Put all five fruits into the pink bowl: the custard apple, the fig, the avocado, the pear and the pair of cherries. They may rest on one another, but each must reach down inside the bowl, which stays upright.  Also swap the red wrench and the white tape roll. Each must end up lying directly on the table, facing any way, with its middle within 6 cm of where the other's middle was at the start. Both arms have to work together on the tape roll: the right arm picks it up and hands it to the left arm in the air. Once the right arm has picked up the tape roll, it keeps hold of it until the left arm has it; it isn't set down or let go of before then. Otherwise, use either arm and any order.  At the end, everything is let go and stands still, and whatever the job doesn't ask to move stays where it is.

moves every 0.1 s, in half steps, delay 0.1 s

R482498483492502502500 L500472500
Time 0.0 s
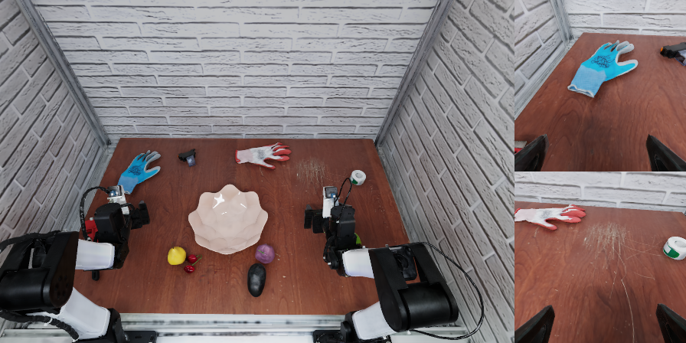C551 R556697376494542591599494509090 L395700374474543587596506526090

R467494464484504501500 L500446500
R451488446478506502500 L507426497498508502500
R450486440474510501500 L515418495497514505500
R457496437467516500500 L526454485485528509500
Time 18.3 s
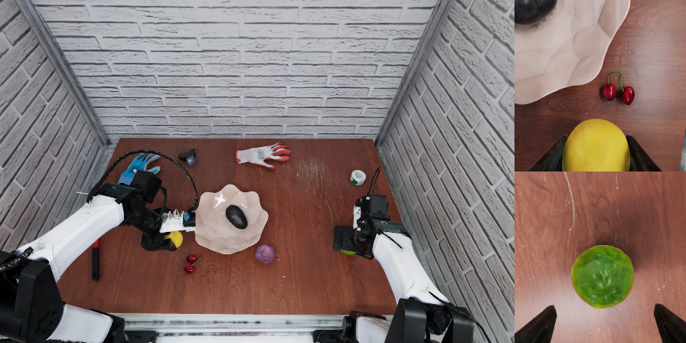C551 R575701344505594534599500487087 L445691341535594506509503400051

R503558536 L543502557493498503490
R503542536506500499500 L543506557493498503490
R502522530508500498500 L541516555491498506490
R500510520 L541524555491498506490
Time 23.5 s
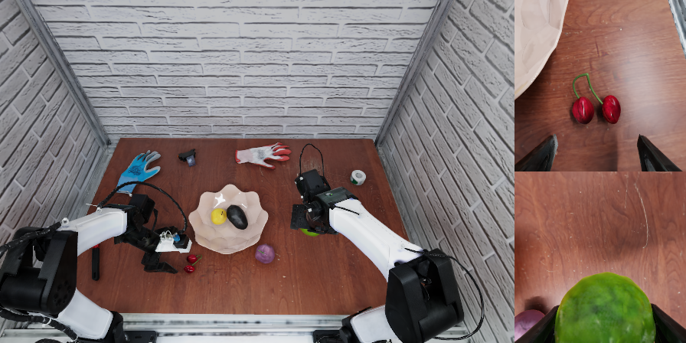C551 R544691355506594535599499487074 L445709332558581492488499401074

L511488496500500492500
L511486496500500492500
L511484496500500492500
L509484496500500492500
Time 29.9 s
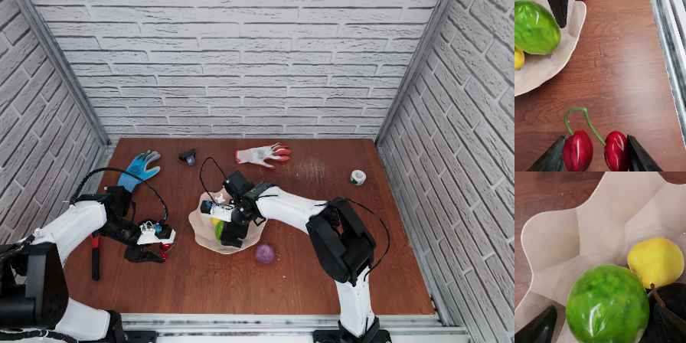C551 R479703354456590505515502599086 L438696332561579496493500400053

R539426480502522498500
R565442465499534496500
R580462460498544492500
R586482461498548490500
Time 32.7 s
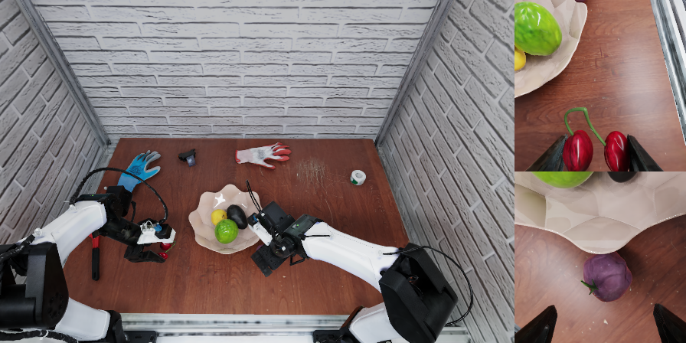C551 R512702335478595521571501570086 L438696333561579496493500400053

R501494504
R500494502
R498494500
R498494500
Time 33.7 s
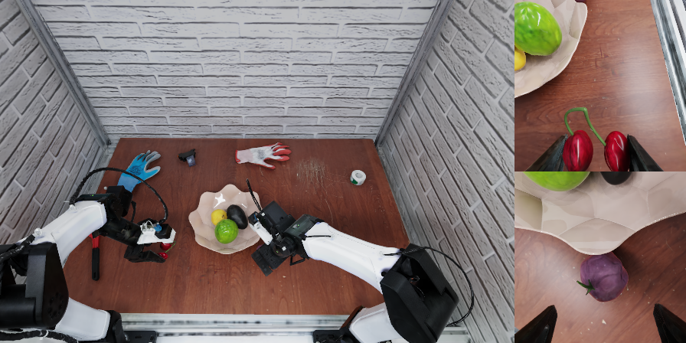C551 R513701335478595523572500569086 L438696333561579496494500400053

R482556522 L544488551500482500490
R481572520 L554488559500480500490
R489566514 L557490564498476498490
R492558510 L558494566496474499490
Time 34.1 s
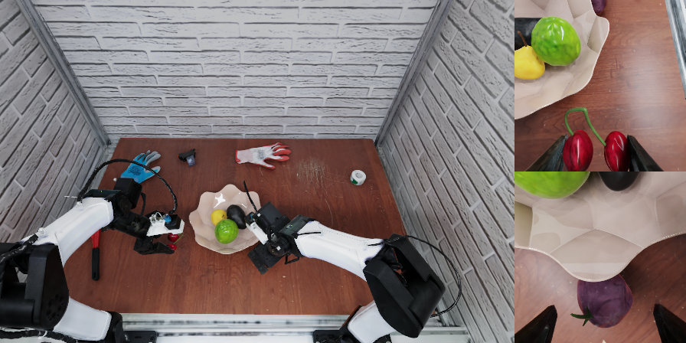C551 R510707338478595523572500569086 L444693339561579501500502400053

R495538507 L556498569496470499490
R498526502 L554502569496468501490
R502522500 L552512571498468502490
R505522495 L551520574499468504490
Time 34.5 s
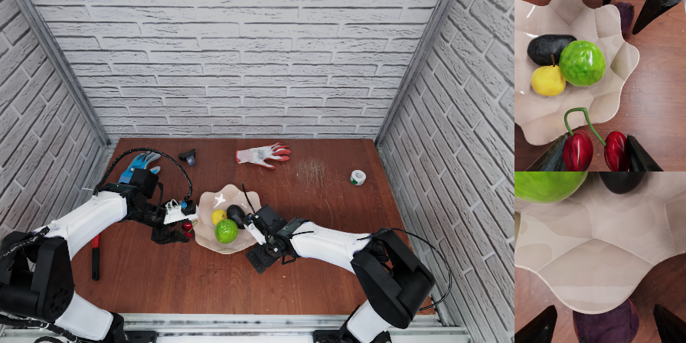C551 R508710340477594524572500569086 L454692347562578506511499401053

R507524495 L549532576501468506490
R509524492 L545536577503468506490
R509522492495498497460 L535550565505474505490
R507512495498498498460 L523558555507482505490
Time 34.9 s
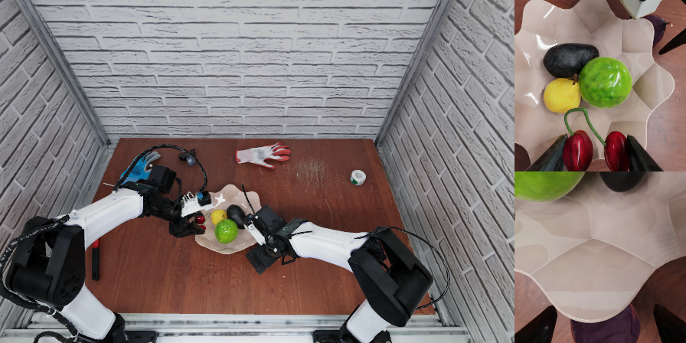C551 R509712340478595524572500569076 L462696355561579511523496403053

R502504498500498500466 L511558539507488505490
R500500500500498500479 L505558524507492505490
R507478493500498500480 L500546512505496505490
R512456488500498500480 L500532508505496505490
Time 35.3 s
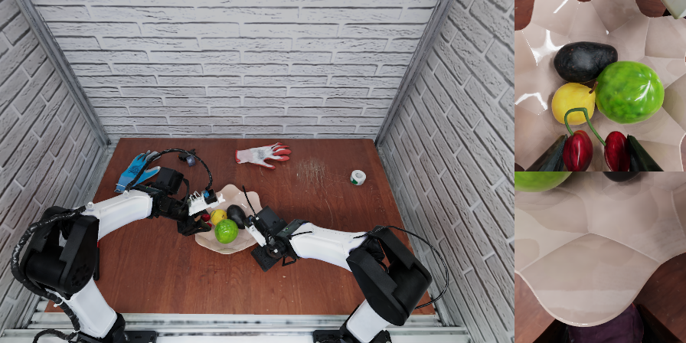C551 R509713340478595523572500569054 L464702360560578516529497404053

R517428481 L500522508503498506490
R519404480 L499522504503498506490
R515396483 L498522502501498506490
R511400486 L498522500501498506514
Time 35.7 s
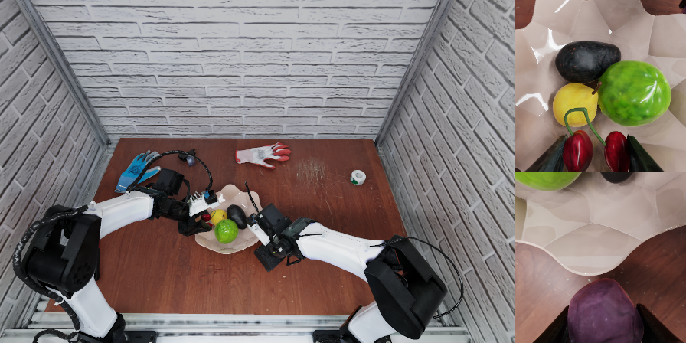C551 R511705338478595524572500569054 L464703361560578517529498404053

R511408486 L498522498501498506512
R511438486 L498516498501500504510
R510460488 L500508500
R510478488 L500474502
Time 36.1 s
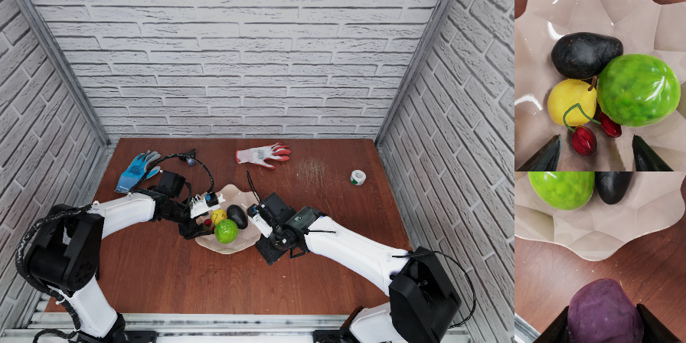C551 R512694337477594524572500569054 L464706361558579517530499405064

R505480493 L500442500
R502478498 L479430496496490501500
R498476500 L461418497496478503500
R496476501 L435432490494466503500
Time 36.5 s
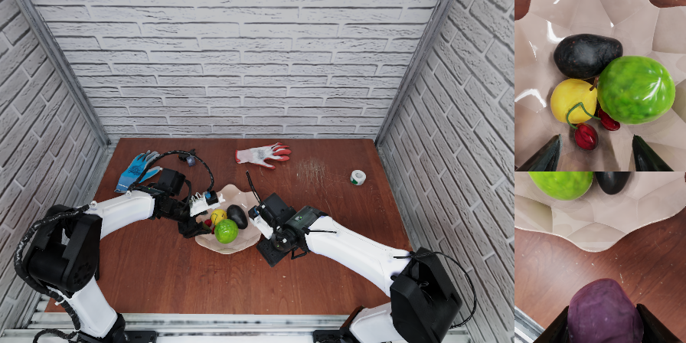C551 R513694336479595522572500569054 L463702361557580517531498405064

R496482503 L416454488491456506500
R498492500 L405478482485450507496
L403496472481450508500
L405498471481450508495
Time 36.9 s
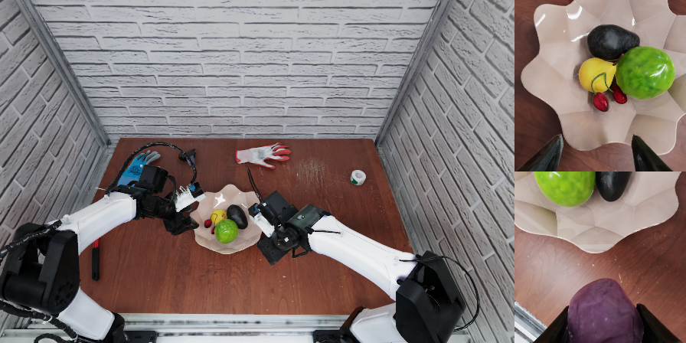C551 R513691336478595523572500569054 L451696360551582526550496414062

L406494475483452507500
L406492477485452507500
L408494475487450507500
L407496471485450507500
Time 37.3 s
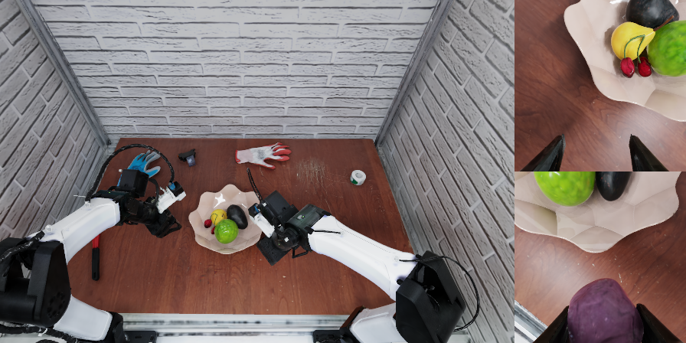C551 R513691336478595523572500569054 L436697358540586531571492430059

L409496471485450507500
L407494473485450507495
L409496471485452507495
L408496469485452507495
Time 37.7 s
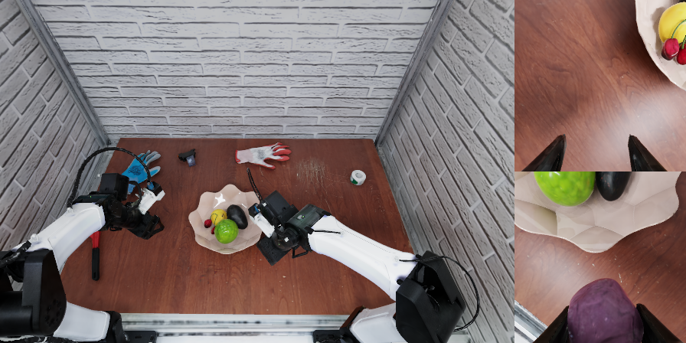C551 R513691336478595523572500569054 L422698355529590534586491451056

L410496468485452507500
L410498468485452507500
L410496468485452507500
L411494470485452507500
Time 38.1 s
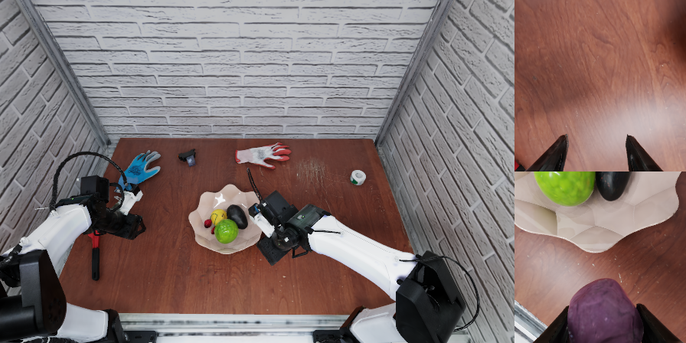C551 R513691336478595523572500569054 L408699352517593533596491474052

L409494473485450507500
L410492475485450507495
L408492479485450509495
L411492480485452509495
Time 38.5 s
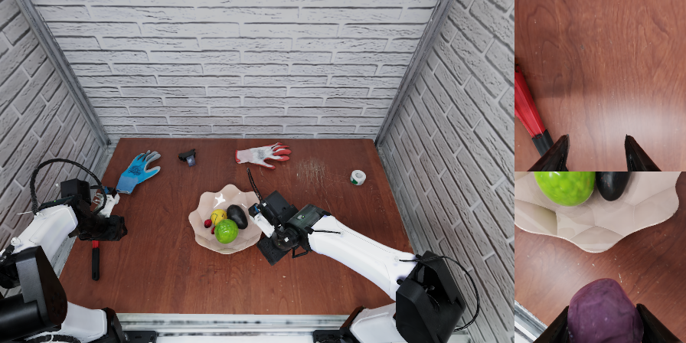C551 R513691336478595523572500569054 L394700348507596529600493500049

L419492481485458507500
L434490484489466506500
L446496486491470506500
L457500488491474506500
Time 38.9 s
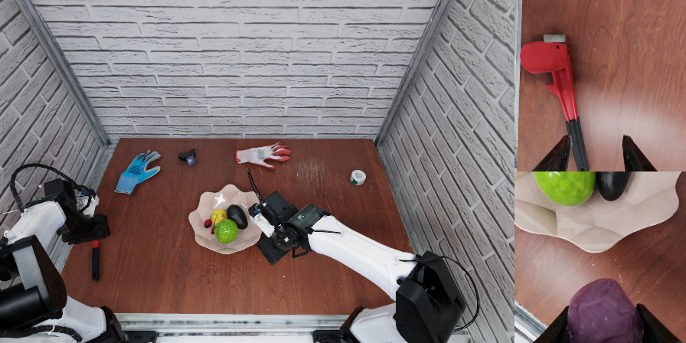C551 R513691336478595523572500569054 L382701346498597524598497521046

L461502489493476503500
L462498495494480503500
L469492498497484505500
L476494503499490504500
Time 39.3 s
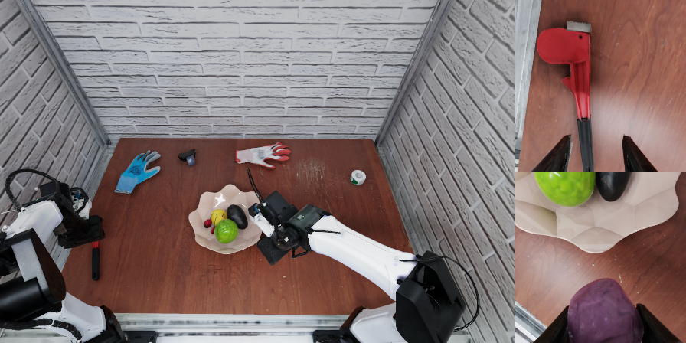C551 R513691336478595523572500569054 L378703344496598519595498531046

L480498504501494504500
L480502504
L480504504
L484504501
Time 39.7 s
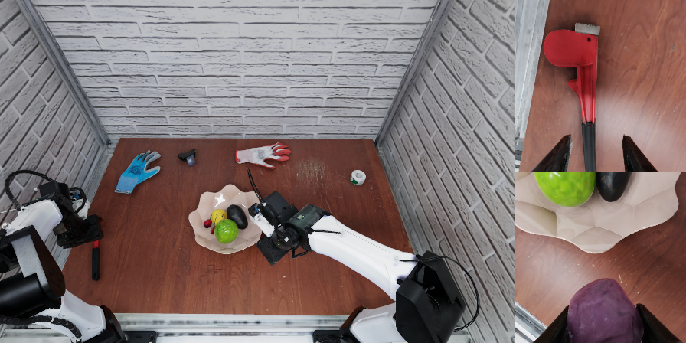C551 R513691336478595523572500569054 L377705345495598519594499533046

L487502498
L491500496
L493500493
L492500491
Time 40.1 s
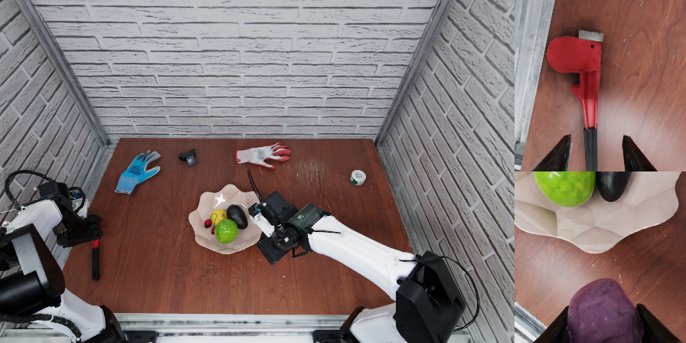C551 R513691336478595523572500569054 L376705346494598520594499533046

L495500493
L497500494
L501500496
hold
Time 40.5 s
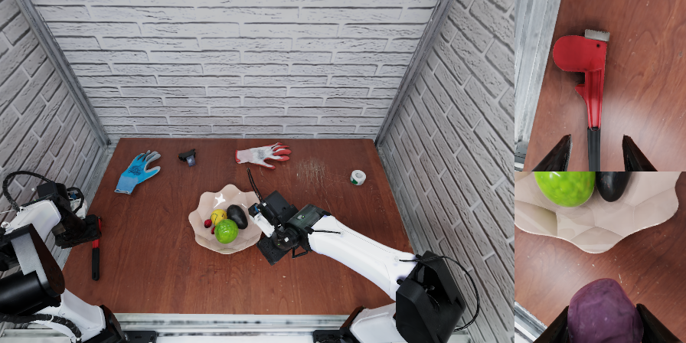C551 R513691336478595523572500569053 L375705345493598519594500534046

hold
hold
hold
hold
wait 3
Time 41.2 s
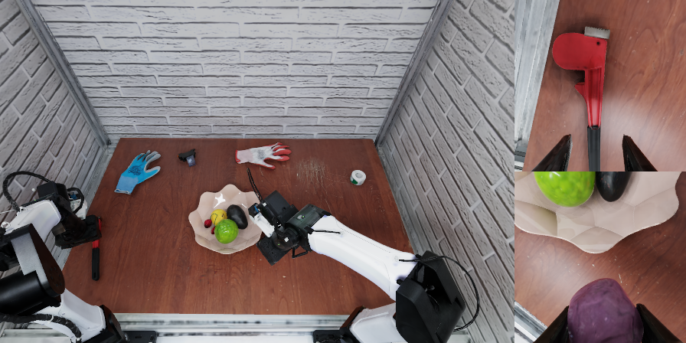C551 R513691336478595523572500569053 L375705345493598519594500534046

R487494517 L493518503
R474488534 L487538507
R457480553 L486556511
R449470565502498502490 L487562517
R451476564 L488548523
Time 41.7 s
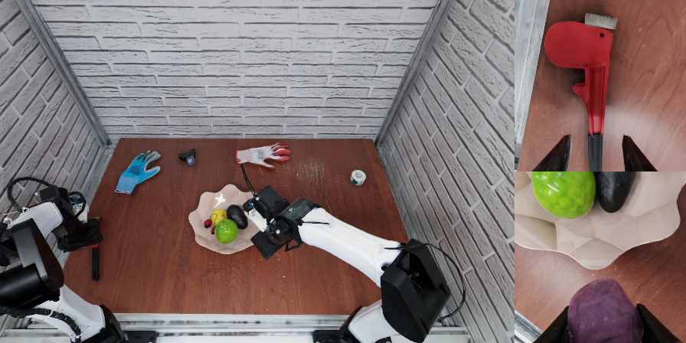C551 R508691341479595522572500570053 L374711344495599516594499535046

R455486562500496500490 L486536525507502505500
R458502555 L486518523509502504500
R458510555 L489508518507502505500
R467526541 L492502514505500503500
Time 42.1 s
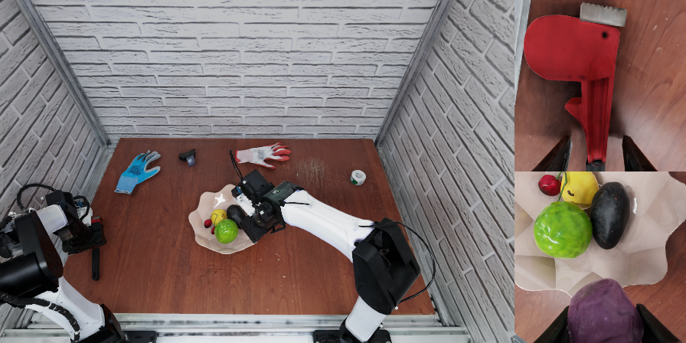C551 R500691352479595523571499570053 L373717345494598517594500535046

R475536531 L494502511
R485536517 L496502509
R490534512501498506490 L496502509
R495524505 L496502509502500502460
